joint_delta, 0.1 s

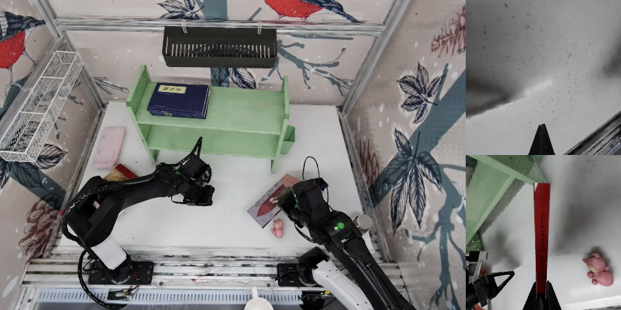R joints 30 35 41 -54 5 69, 188 -217 180, 62 26 -75, -45 -66 -60, 4. L joints -41 96 56 -29 19 -33, 235 28 53, 3 -46 -89, -21 -87 44, 0. Camera -163 -42 978, 55 -1 -84, 1 -100 2

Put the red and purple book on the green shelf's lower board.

R732545479681643555496 L651308427455528348500
